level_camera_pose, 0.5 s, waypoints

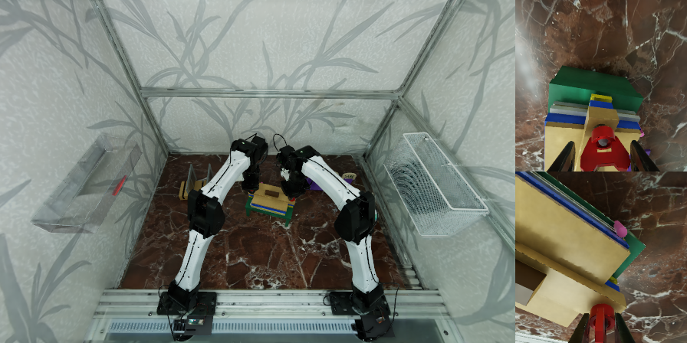R 149 737 475, 0 100 0, 95 0 31, 21. L -18 727 521, 6 99 10, 4 -10 99, 46. Camera 886, 1 77 64, 100 -1 0
R537684369500600500595500531021 L495682380506599510504490599046

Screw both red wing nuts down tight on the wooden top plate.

R538685369500600500596500473000 L496681381506599509503490599046
